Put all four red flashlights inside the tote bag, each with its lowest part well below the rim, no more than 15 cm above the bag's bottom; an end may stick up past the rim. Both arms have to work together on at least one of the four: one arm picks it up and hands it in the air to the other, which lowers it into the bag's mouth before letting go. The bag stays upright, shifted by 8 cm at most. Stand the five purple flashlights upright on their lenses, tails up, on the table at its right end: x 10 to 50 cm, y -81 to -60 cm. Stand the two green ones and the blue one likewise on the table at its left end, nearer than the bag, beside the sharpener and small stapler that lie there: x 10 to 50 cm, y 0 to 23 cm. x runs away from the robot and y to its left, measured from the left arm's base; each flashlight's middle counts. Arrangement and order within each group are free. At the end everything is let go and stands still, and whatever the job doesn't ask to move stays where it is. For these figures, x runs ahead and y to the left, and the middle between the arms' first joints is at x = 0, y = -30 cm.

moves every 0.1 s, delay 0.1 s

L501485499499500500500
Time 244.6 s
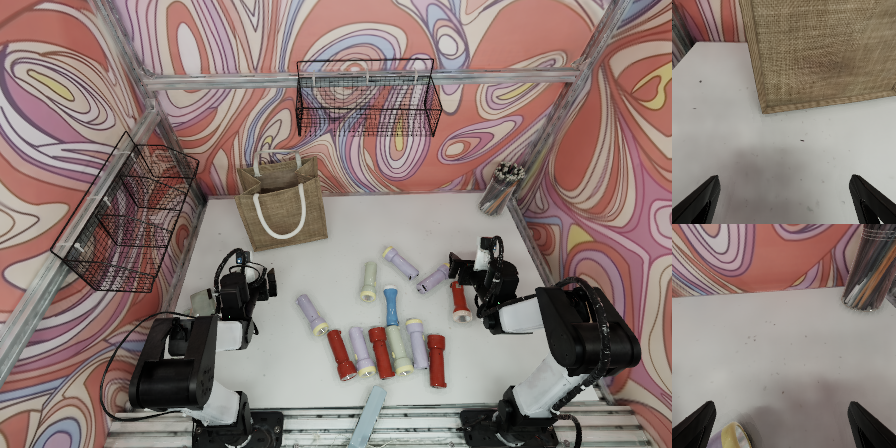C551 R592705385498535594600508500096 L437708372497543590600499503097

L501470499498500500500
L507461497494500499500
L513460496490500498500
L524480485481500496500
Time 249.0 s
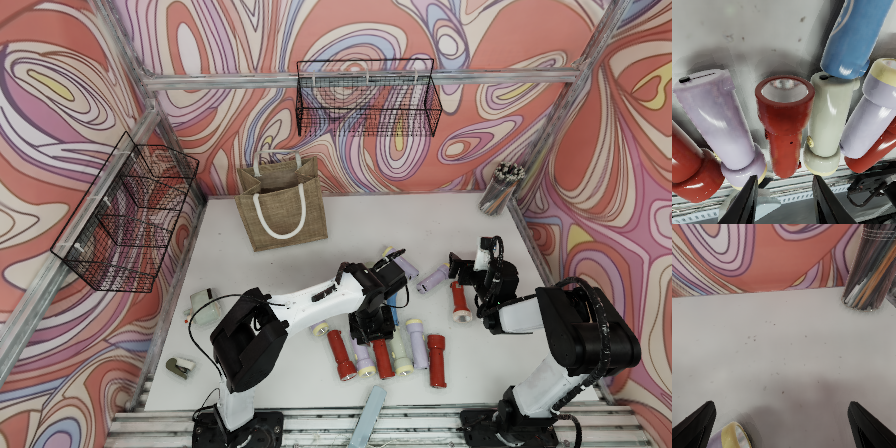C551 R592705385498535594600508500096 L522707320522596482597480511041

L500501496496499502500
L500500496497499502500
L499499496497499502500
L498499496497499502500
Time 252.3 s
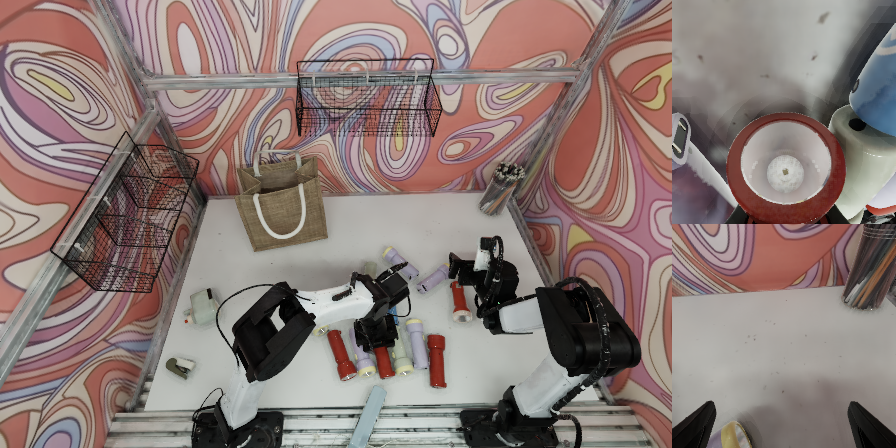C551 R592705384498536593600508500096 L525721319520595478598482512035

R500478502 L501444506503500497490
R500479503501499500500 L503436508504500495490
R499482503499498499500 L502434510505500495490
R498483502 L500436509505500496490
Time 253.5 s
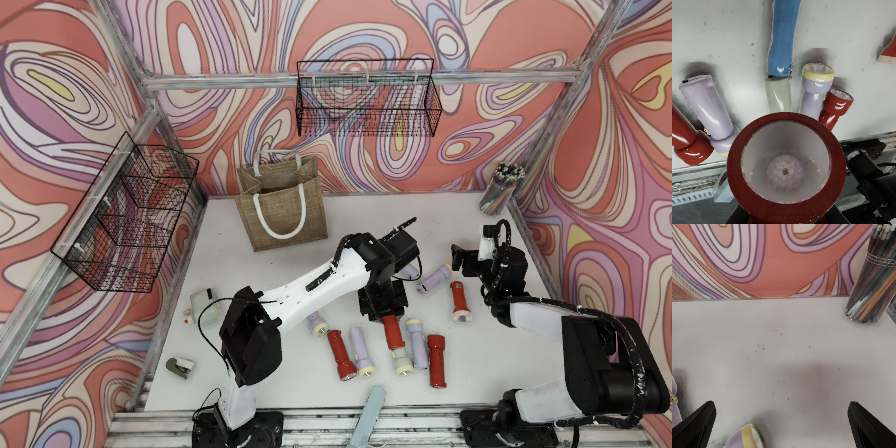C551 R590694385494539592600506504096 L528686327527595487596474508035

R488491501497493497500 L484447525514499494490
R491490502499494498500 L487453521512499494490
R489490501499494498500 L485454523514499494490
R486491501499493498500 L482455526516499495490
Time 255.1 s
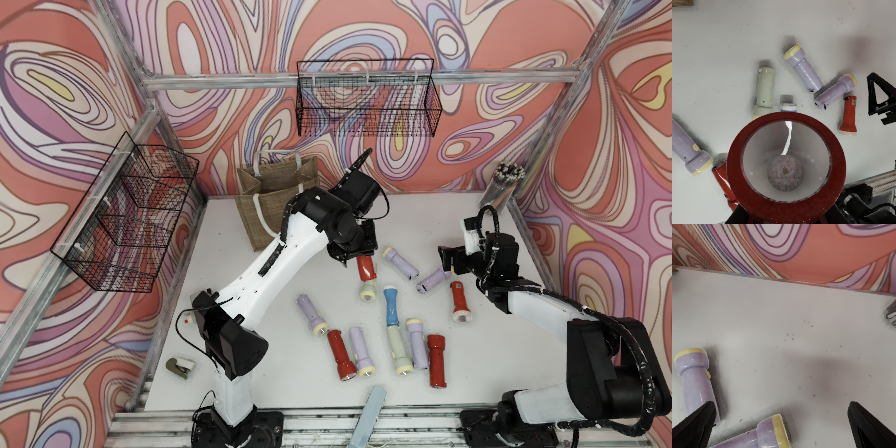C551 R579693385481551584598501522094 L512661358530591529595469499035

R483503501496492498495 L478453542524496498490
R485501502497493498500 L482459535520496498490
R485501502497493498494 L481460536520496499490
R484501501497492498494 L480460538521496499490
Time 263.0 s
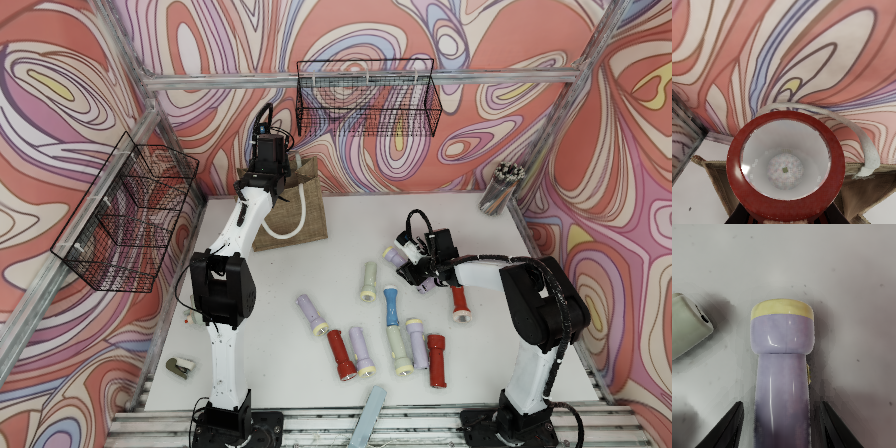C551 R547722385458577548575501566056 L448658435474542587596502527035

R501506498 L496506505
R501507497 L495506505
R501507497 L495506505
R501507497499500500460 L496505504500499500519
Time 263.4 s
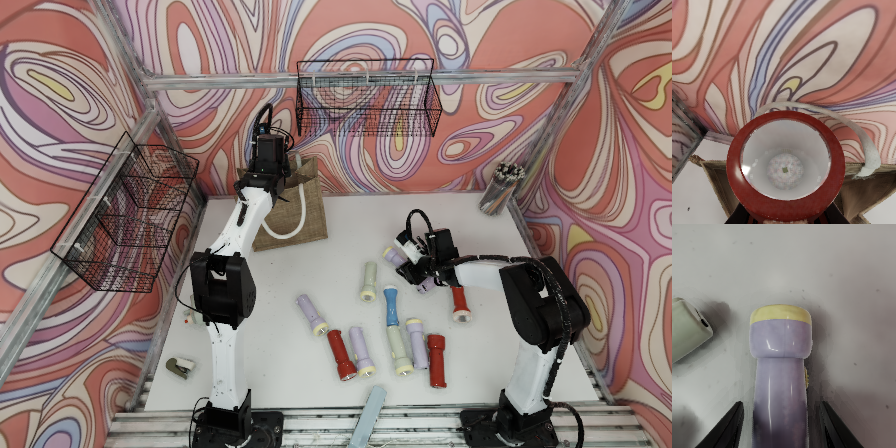C551 R547722385457576549575500566056 L448658435475543587596502527035

R501504499500500500460 L498501503501499500519
R500501500500500500463 L500497501501500500517
R500501499500500500465 L500497500
R500501499500500500465
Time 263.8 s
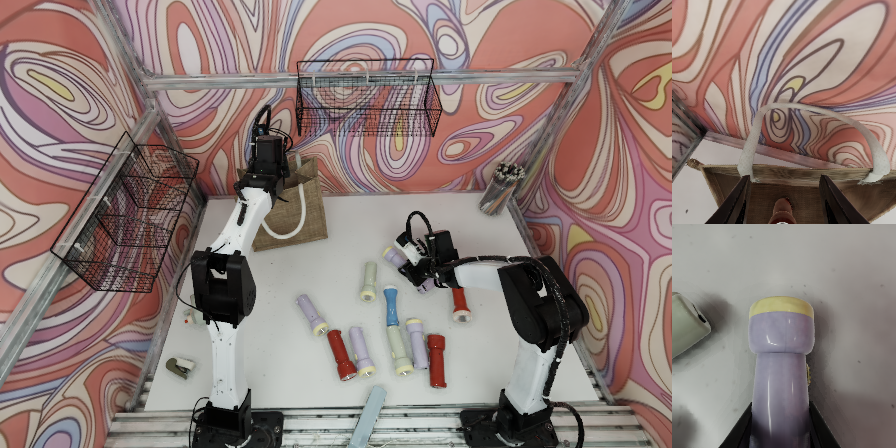C551 R547723385457576549575500566036 L447659436474542587596502528052

R501502499500500500465
R502487498499500498490 L503487491
R503473498498499497490 L506475483497500500500
R508464498496498493490 L514474471492501498500
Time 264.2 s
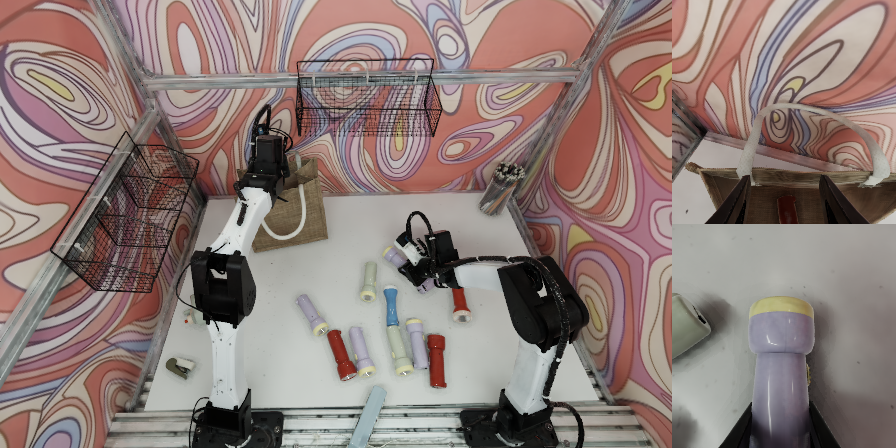C551 R547723384458576548575500566036 L447659436474543587596502528052

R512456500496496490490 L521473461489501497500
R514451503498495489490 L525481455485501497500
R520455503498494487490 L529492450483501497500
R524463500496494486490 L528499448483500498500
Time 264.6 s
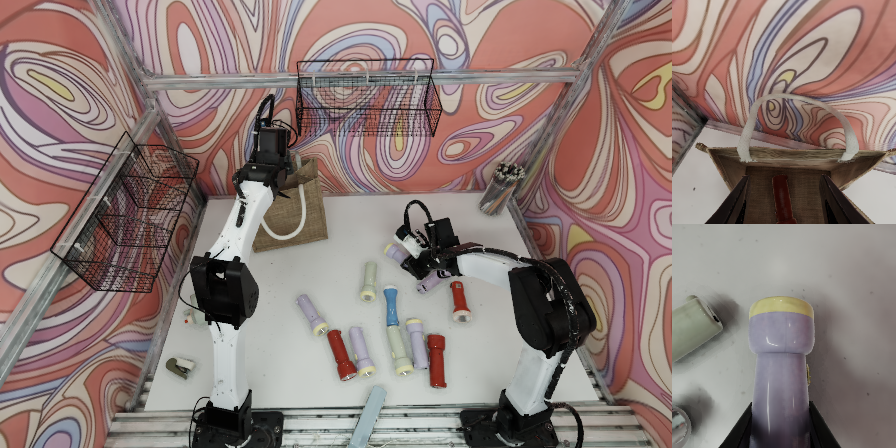C551 R548715384462582542572498569036 L452653429477551583596501526052

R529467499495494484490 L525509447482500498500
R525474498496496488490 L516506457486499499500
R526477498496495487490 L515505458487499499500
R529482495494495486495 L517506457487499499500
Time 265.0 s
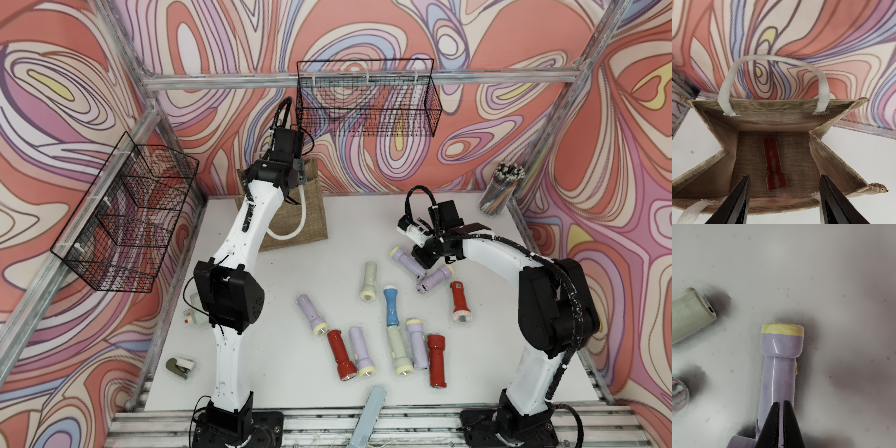C551 R553707386470588538568492573003 L462656419480563575597502524052

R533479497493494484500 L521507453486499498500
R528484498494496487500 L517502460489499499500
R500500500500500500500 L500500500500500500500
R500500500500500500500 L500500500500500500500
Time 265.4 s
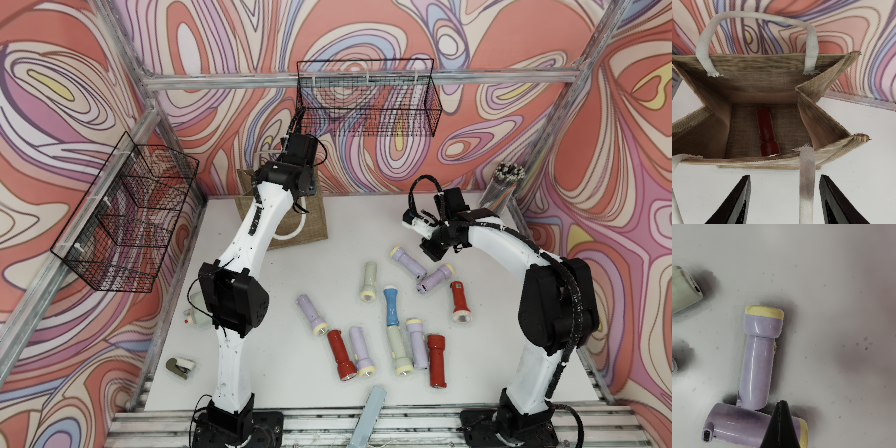C551 R559702387477591535564487576000 L468661410482572567597503523052

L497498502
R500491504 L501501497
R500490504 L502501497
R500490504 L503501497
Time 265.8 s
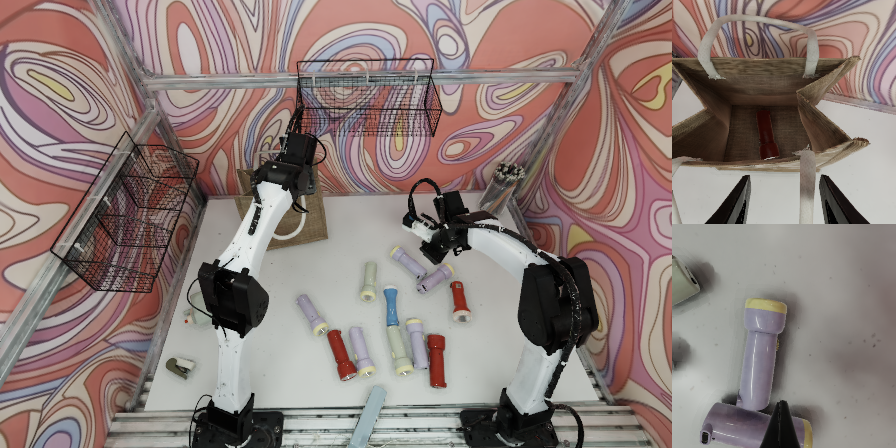C551 R559704386478592533564488576000 L467660411482571568597501524052

R500483504502502503516 L503501497
R499477503503503506516 L502501497
R498484500503505510524 L501501497
R496492497503507514512 L500501497
R497497496504508514517 L500501497
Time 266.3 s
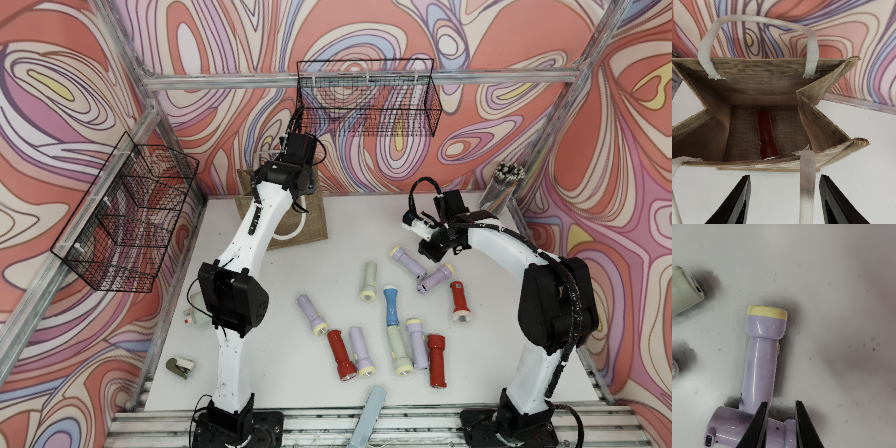C551 R558704387474590534565490575024 L467660411482571568597502524052

R498498498504508513511 L501501498
R498492503505507511506
R497489505506505510510
R498488505506505509509
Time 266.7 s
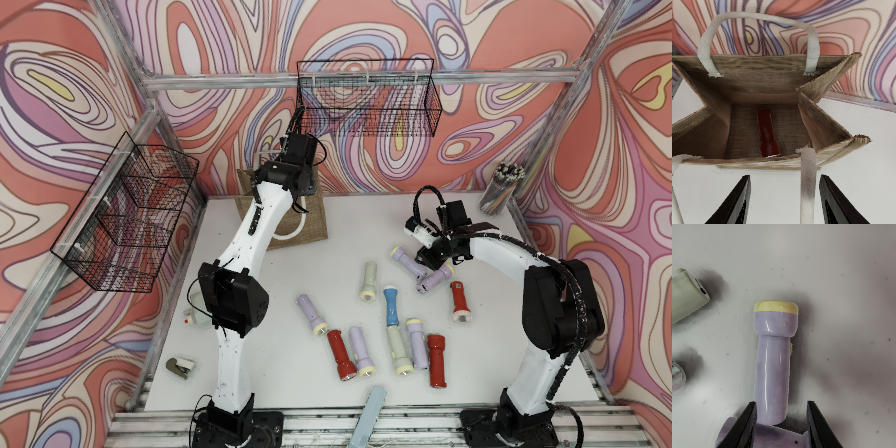C551 R557709384468588535570497571040 L468660411482571568597502524052

R499490504506504508505
R500488503505504507500
R501488504505503506505
R501488504504503505505
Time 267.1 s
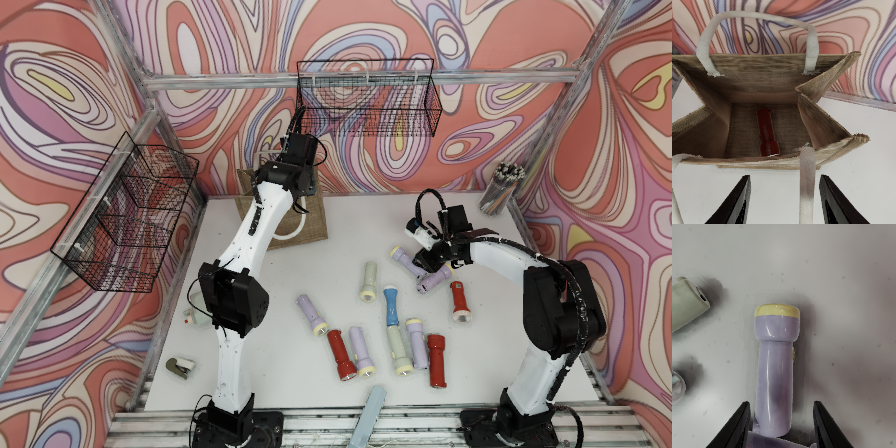C551 R556710384465586537572499569048 L468660411482571568597502524052

R502487503504503504500
R502487502503502503500
R502487502503502503500
R502487502503502503500
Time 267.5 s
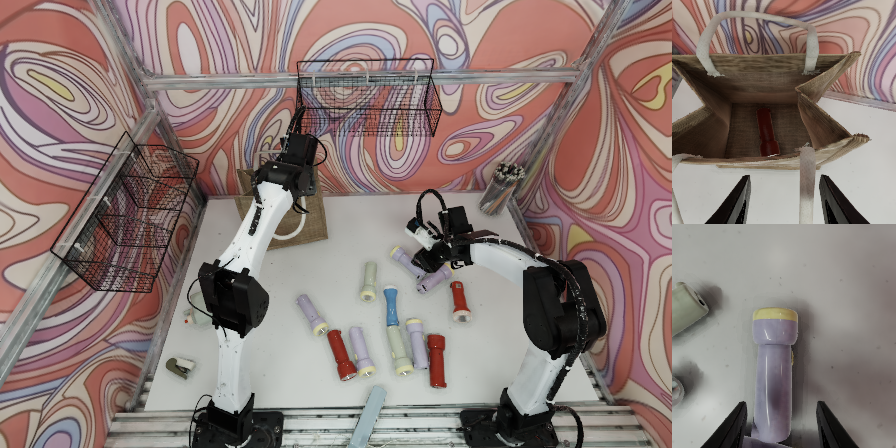C551 R556711385464585539573500568051 L468660411482571568597502524052

R502487501503502503500
R503487501503501502500
R502488501502501502500
R501491501
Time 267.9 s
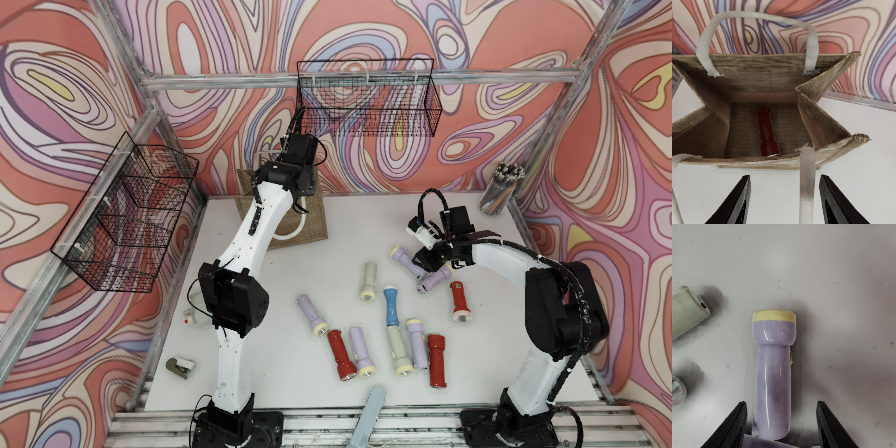C551 R557709385463584540574500568051 L468660411482571568597502524052

R500496500
hold
hold
hold
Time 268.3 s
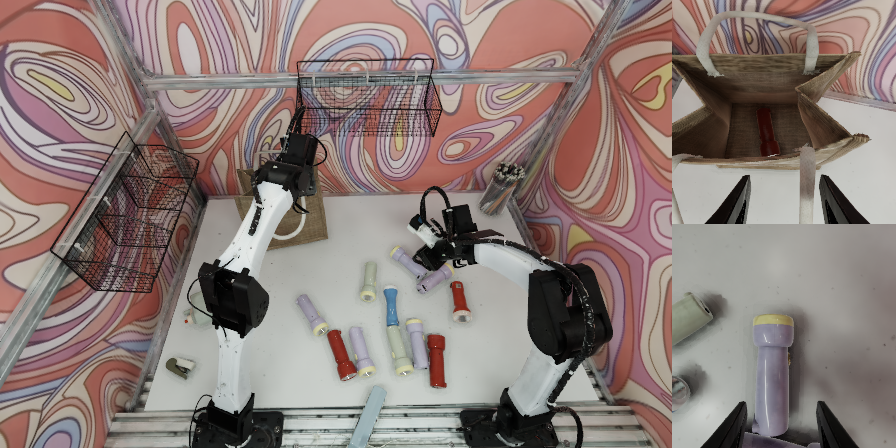C551 R557707385462583541574500567051 L468660411482571568597502524052

R498504496
R495508491500501499500
R495519492
R496529497
R496534503
R496540505
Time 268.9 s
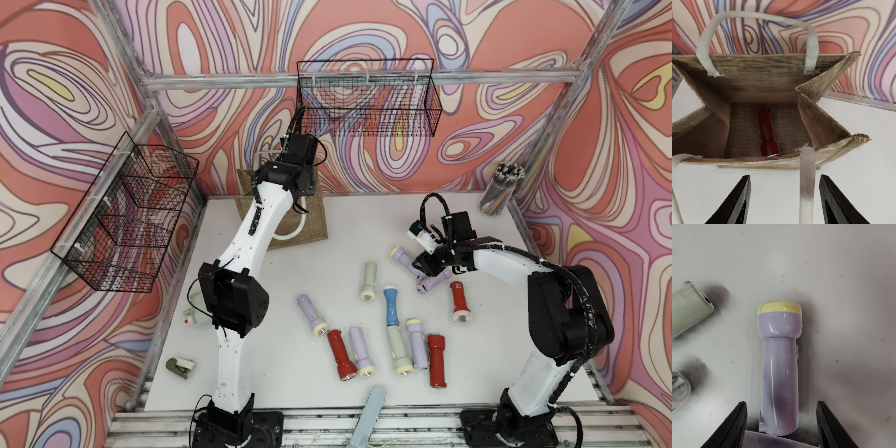C551 R556711383462583541575501567051 L468660411482571568597502524052

R497538504
R497531502
R497519503
R497513503
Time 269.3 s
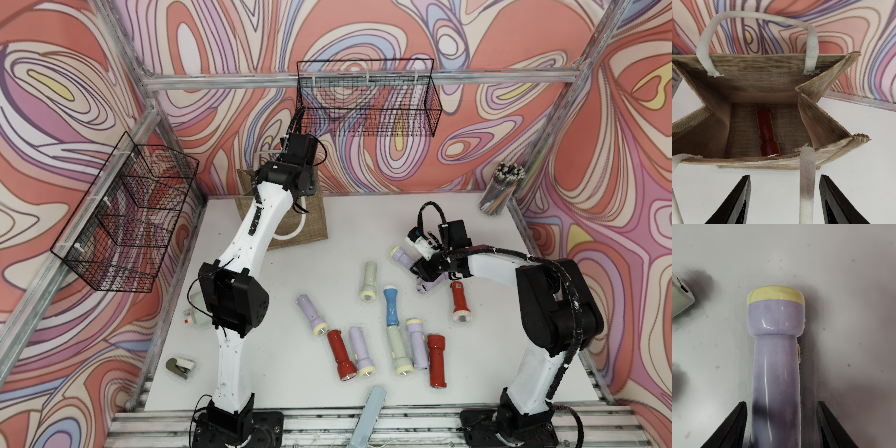C551 R556719384462582542575501566051 L468660411482571568597502524052

R498514500
R498515498498500498500
R498516497497500498500
R499514497497500498500
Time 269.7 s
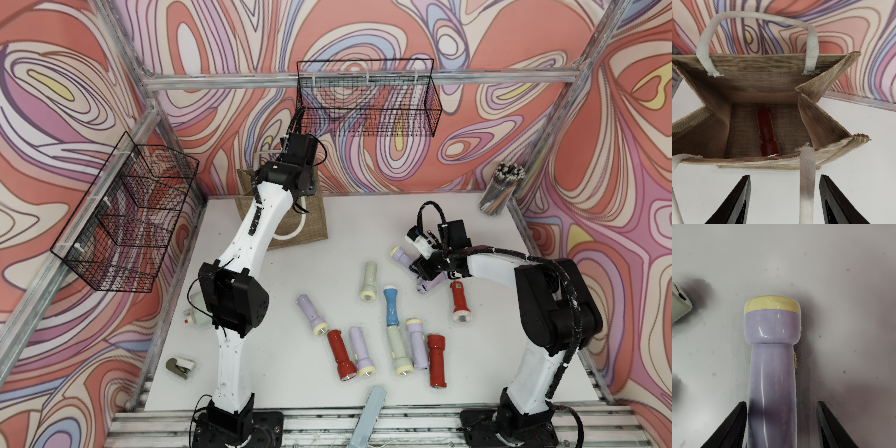C551 R556719385462582543575500566051 L468660411482571568597502524052

R500509497498500498460
R501504499500500499460
R500501500500500499465
R500500500500500500465
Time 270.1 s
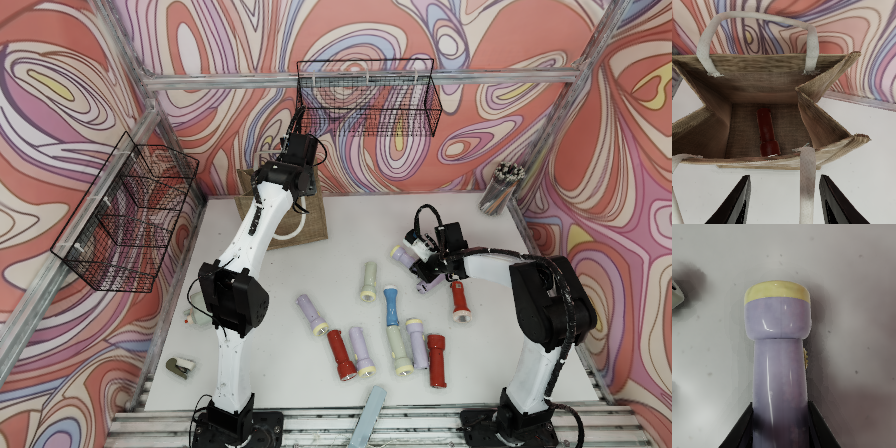C551 R555722384463583542575500566036 L468660411482571568597502524052

R501501500500500500465
R502486498499500499490
R503472497498499497490
R509457494496497492490
R515442491495494487490
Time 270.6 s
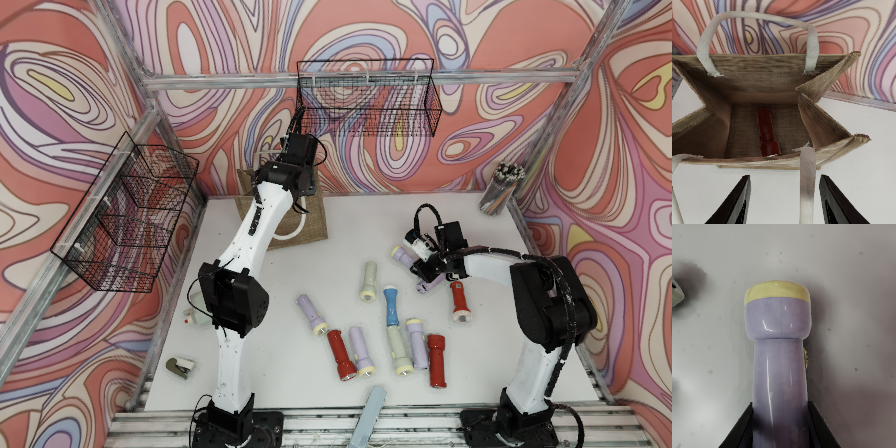C551 R556721383465585540575500566036 L468660411482571568597502524052

R522436489495491483490
R528438484494489480490
R535449476490489477490
R541457471488489476490
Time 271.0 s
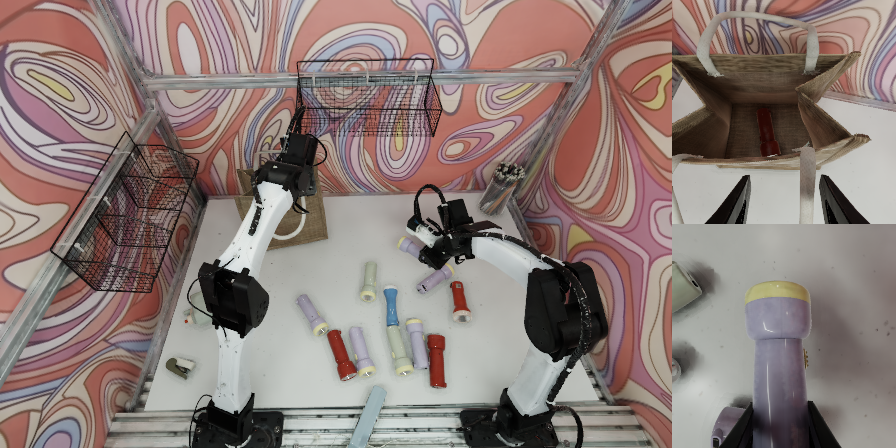C551 R561705383476591534570492571036 L468660411482571568597502524052

R544460470487489475490
R547461471487489476490
R549464475488489476490
R550469477487489475490
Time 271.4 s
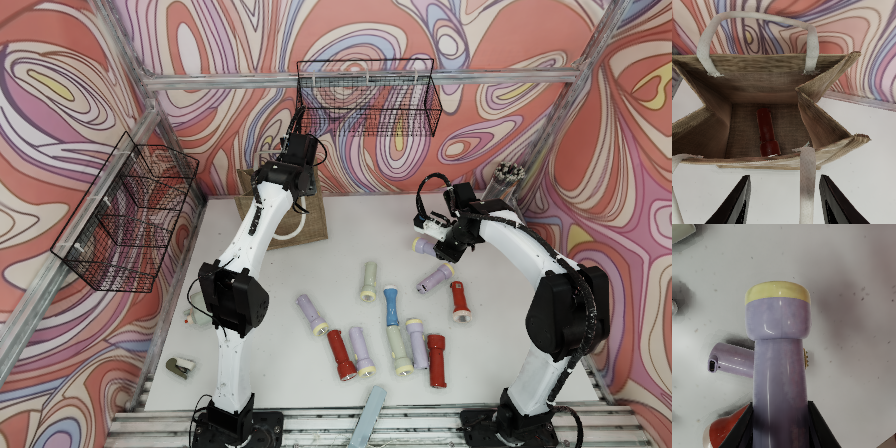C551 R571694378495597524560484578036 L468660411482571568597502524052

R551475480486488475490
R551480482485488475490
R551483486484489475490
R552483489485489475490
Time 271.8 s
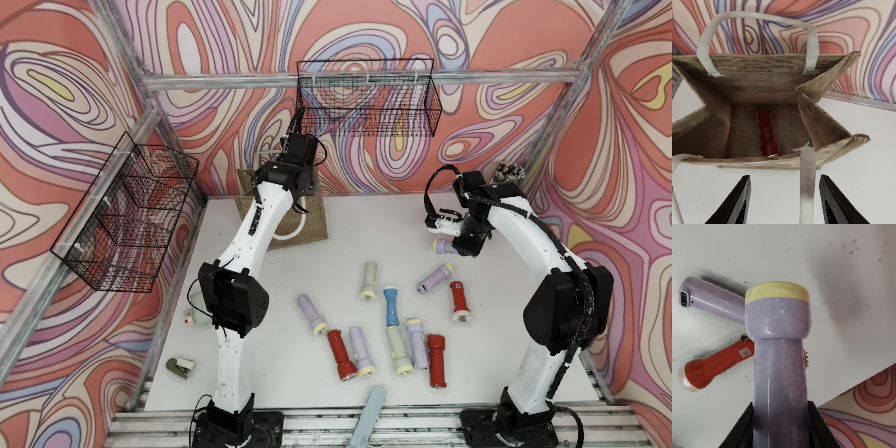C551 R584688376515598516548479585036 L468660411482571568597502524052

R552485494485489475490
R553487496485489474490
R553490501485488474490
R553492504485488474490
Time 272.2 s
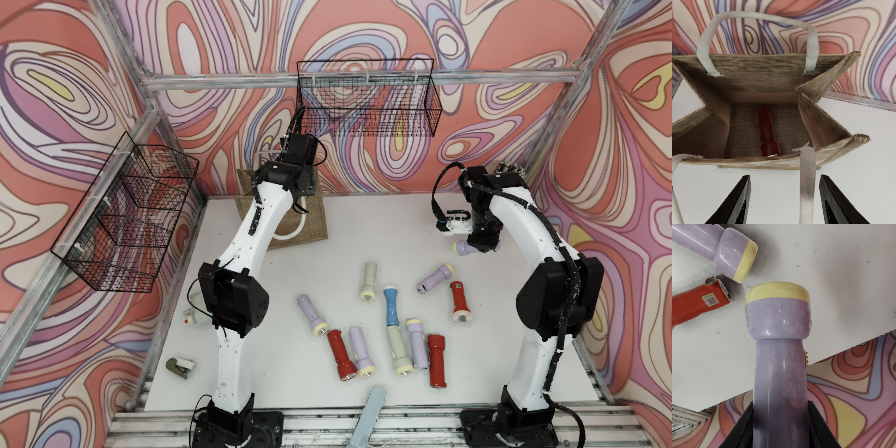C551 R598686377536593507536479591036 L468660411482571568597502524052

R553493508486489475490
R553494511486489475490
R541492506489491481490
R539493508489491481490
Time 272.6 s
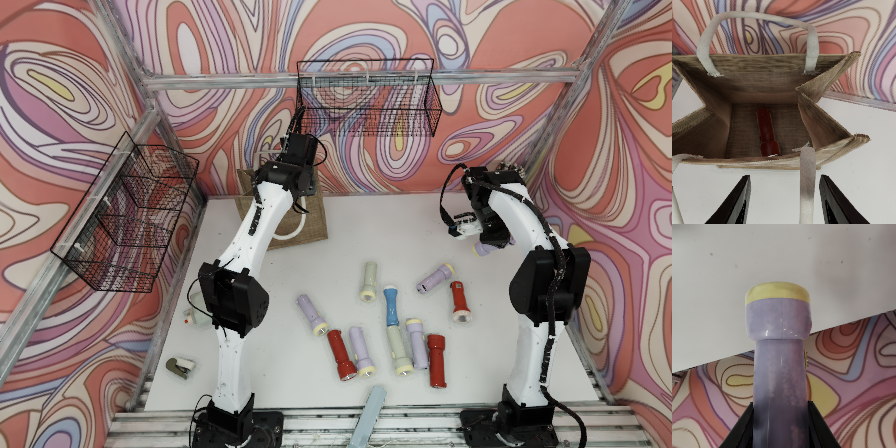C551 R611689382555583502523483596036 L468660411482571568597502524052

R540494512490491480490
R535494512492492482490
R538499514491493481490
R537498515491493482490
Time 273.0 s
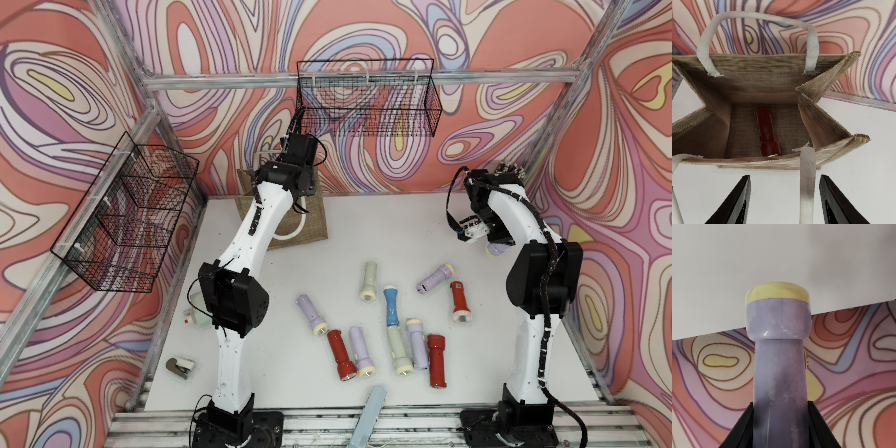C551 R620691386567574500514488598036 L468660411482571568597502524052

R532496513493494484490
R529497512493494485490
R526495510494495486490
R524496508494495487490
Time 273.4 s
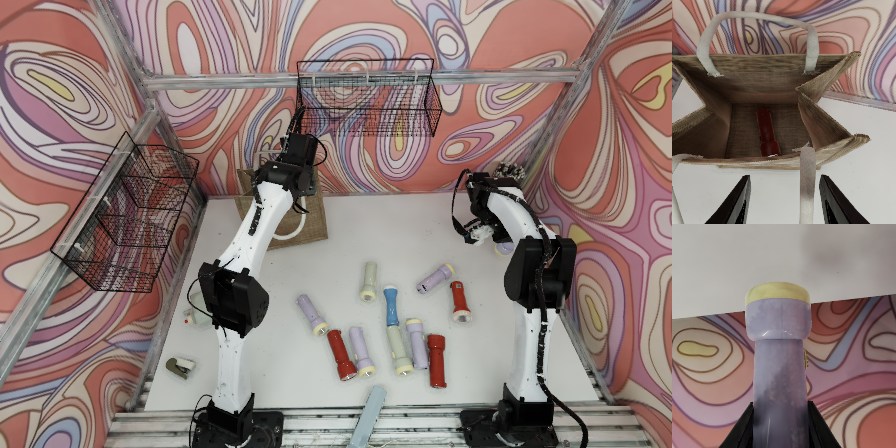C551 R628694390576566500507491599036 L468660411482571568597502524052

R520497505494496489490
R518497502494497490490
R516499500494498491490
R515501499493498491490
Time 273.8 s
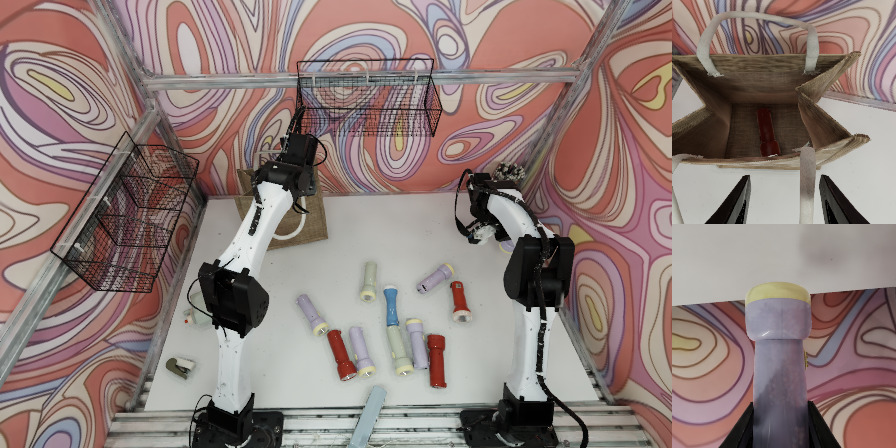C551 R631695393580560503503492600036 L468660411482571568597502524052

R516503498493499492490
R515501497493499493490
R513500497494499493490
R512501496494499493490
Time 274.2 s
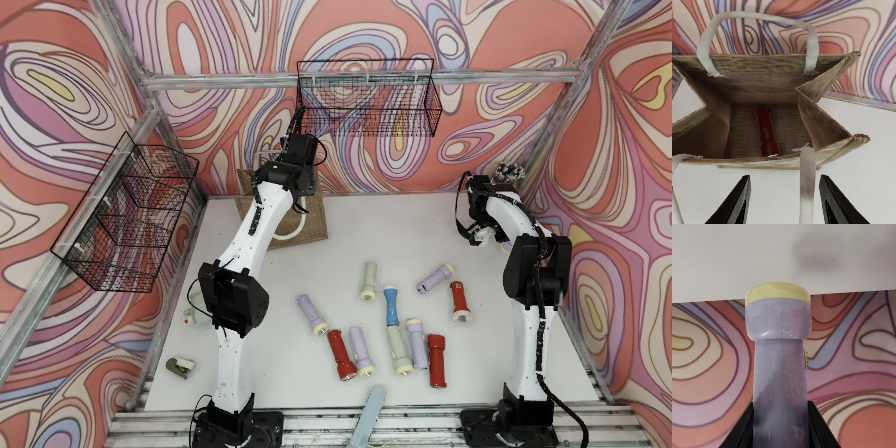C551 R633697395582557503501494600036 L468660411482571568597502524052

R511500495494499493490
R510498495494500494490
R510496495495500495490
R509495495495500495490
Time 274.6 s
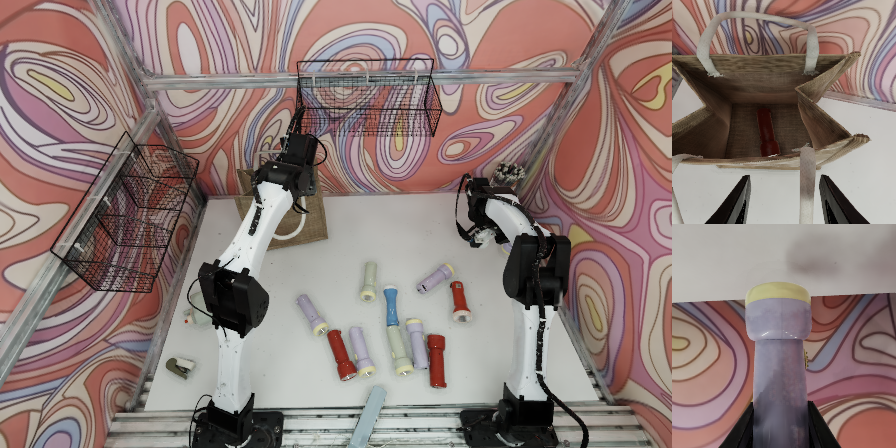C551 R634698395583555503500495600036 L468660411482571568597502524052

R509493495495500495490
R509493494495500496490
R508495494495501496490
R506496495496501498490
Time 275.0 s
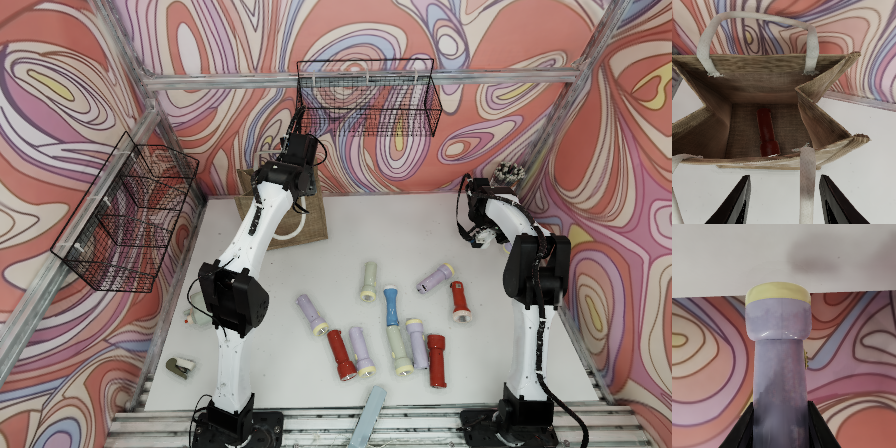C551 R635698395584553502500496600036 L468660411482571568597502524052

R503497497497500499490
R500497500
R499496501
R499496501
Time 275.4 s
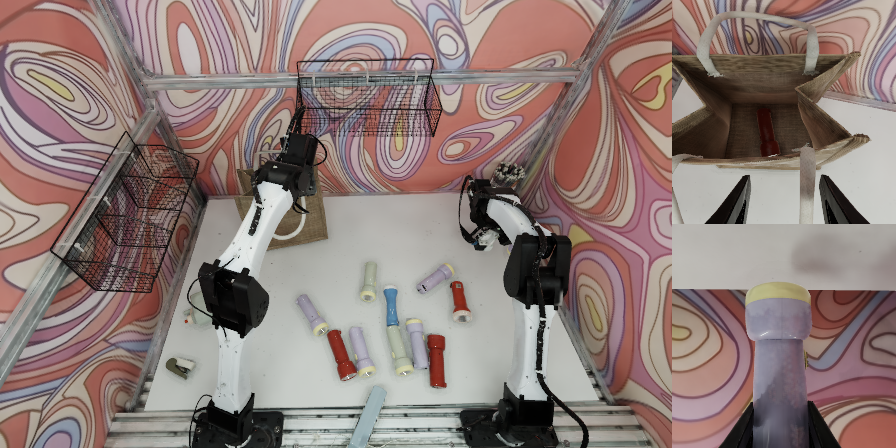C551 R636698393585552500500500600036 L468660411482571568597502524052

R499497501
R499498501
R499498501
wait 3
R498507500501500502490
R497514500501500503490
R496519500501500504490
R496521499501500504490
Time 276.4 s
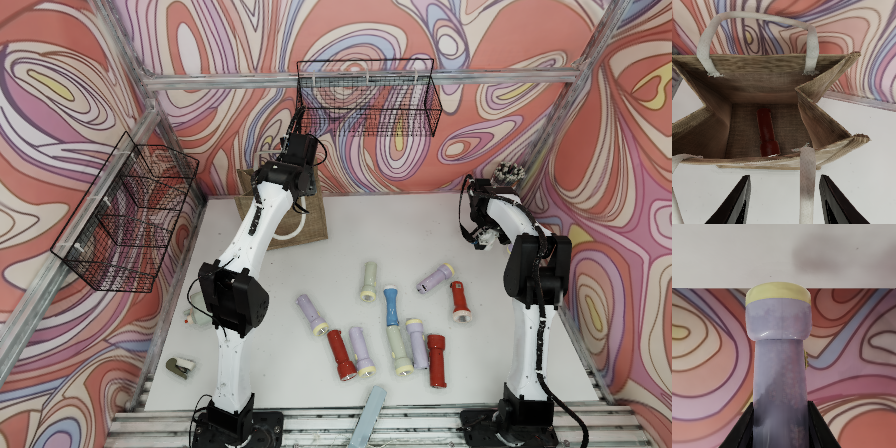C551 R636698394585552500500500600036 L468660411482571568597502524052

R497522500501500504490
R497521500501500504490
R497520501501500503490
R497520500
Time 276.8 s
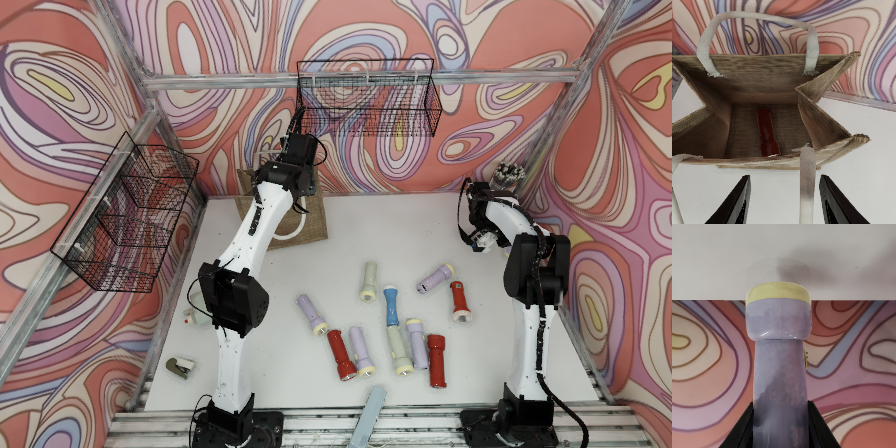C551 R636701393585553501500499600036 L468660411482571568597502524052

R497520500
R498521499
R498521499
R498520499499500503490
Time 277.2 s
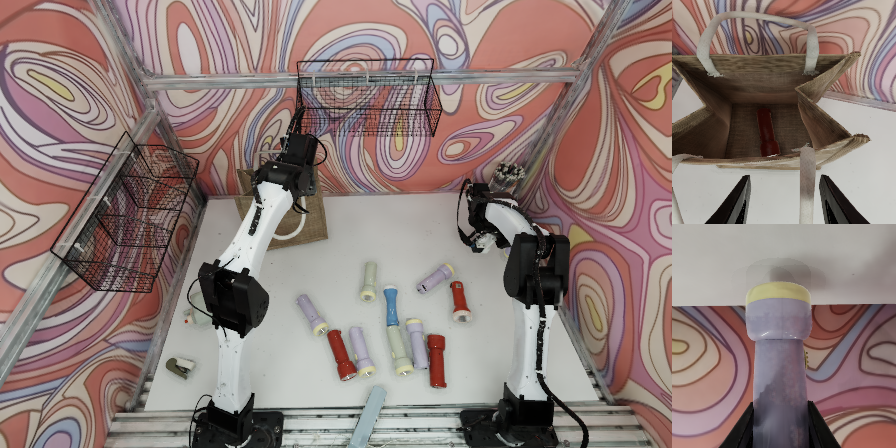C551 R636702394585553501500498600036 L468660411482571568597502524052

R497518499499500503490
R497517499498500503490
R497517498498500503490
R498517498498500502490
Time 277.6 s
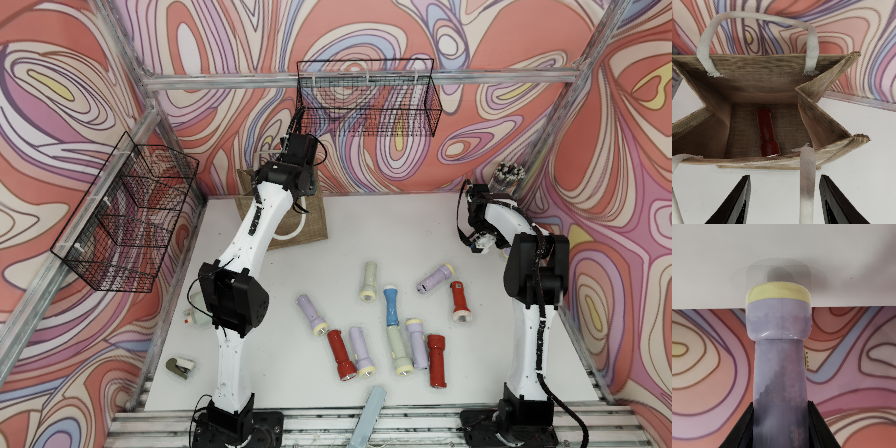C551 R636703394584553502500498600036 L468660411482571568597502524052

R498516498
R498514498
R498510499
R499505500
